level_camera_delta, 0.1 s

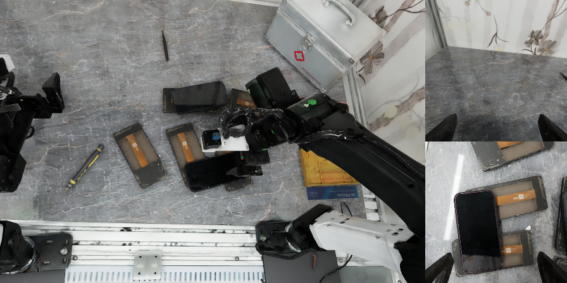R 132 612 209, -41 91 -1, -17 -7 98, 94. L -308 608 355, 1 23 97, 99 -10 1, 94. Camera 707, 14 93 35, 99 -15 0

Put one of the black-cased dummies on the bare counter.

R496507488494491501500 L500500500
